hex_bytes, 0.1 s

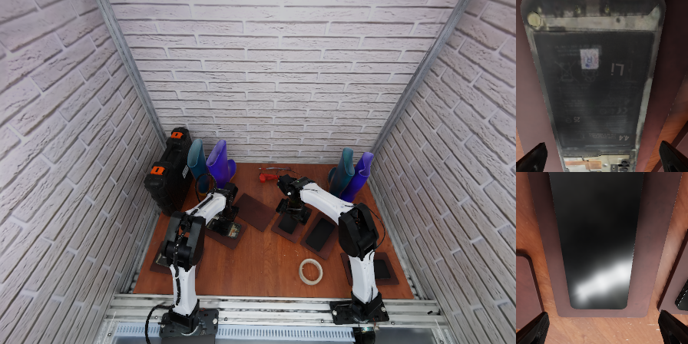R 158 863 448, 0 100 0, 86 0 -51, 93. L -134 902 432, 0 100 0, 35 0 94, 93. Camera 936, 1 77 64, 100 -1 0

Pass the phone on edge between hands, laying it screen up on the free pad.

80080080080080080000685A7FB807800800800005
